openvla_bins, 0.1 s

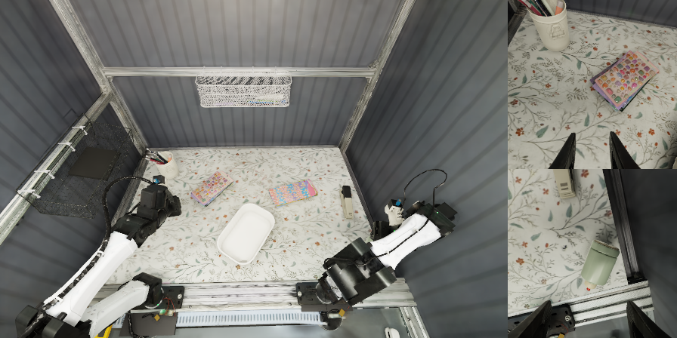R 446 238 713, 5 42 90, 97 19 -14, 72. L -309 122 798, -3 -17 99, 99 -16 0, 29. Camera 876, 0 -64 -77

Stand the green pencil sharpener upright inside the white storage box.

129 131 132 126 133 134 204 128 128 128 128 128 128 83
